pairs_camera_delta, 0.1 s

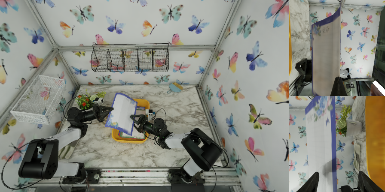R -70 147 793, -89 -33 32, 3 66 75, 69. L -192 77 745, 96 -27 12, -9 -65 -75, 1. Camera 901, -1 -63 -77

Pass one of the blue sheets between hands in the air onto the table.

R: position x=-1 y=-9 z=-3 rotation rx=+0.8 ry=-0.3 rz=+0.8 grip=+1 | L: position x=+0 y=-1 z=-2 rotation rx=+0.7 ry=-0.1 rz=-0.1 grip=-1
